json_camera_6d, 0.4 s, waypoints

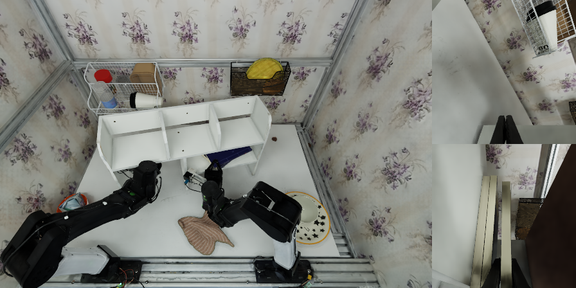R -2 78 853, 9 -76 64, -1 -64 -76, 9. L -264 61 847, -18 -53 83, 46 -79 -41, 0. Camera 864, 0 -65 -76
{"right": {"position": [-0.002, 0.078, 0.853], "rotation": [-0.995, -0.069, 0.066, -0.006, -0.644, -0.765], "gripper": 0.009}, "left": {"position": [-0.264, 0.061, 0.847], "rotation": [-0.869, -0.307, -0.389, 0.461, -0.789, -0.406], "gripper": 0.000}}

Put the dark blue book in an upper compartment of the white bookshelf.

{"right": {"position": [-0.003, 0.080, 0.855], "rotation": [-0.996, -0.053, 0.071, -0.020, -0.653, -0.757], "gripper": 0.000}, "left": {"position": [-0.316, 0.109, 0.848], "rotation": [-0.646, -0.616, -0.450, 0.685, -0.729, 0.015], "gripper": 0.000}}
